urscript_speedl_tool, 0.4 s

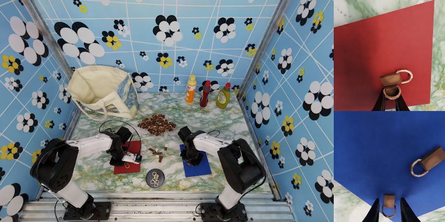R 117 863 350, -1 100 0, 85 0 -53, 29. L -249 868 353, -1 100 -1, -13 -1 -99, 14. Camera 886, -1 77 63, 100 1 0

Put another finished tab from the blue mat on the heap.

speedl(in_tool([0.000, 0.000, 0.000, 0.00, 0.00, 0.00]), a=5) # right
rq_move(174) # right
speedl(in_tool([0.002, 0.003, 0.000, 0.00, 0.00, 0.00]), a=5) # left
rq_move(228) # left
